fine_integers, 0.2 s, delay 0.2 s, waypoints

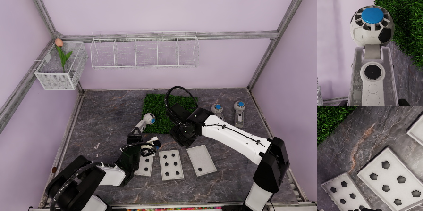R 278 -23 152, 22 17 -96, -64 -71 -28, 18. L 343 166 115, 98 -5 -21, -22 -4 -98, 46. Camera -120 67 878, 64 -1 -77, -2 -100 -1
27797,-2293,15161,-26929,10415,-2141,1753,34302,16591,11474,-13820,13793,-11648,4641

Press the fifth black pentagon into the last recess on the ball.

30910,2638,17661,-25678,11135,-3858,1135,34282,16605,11384,-13828,13838,-11645,39
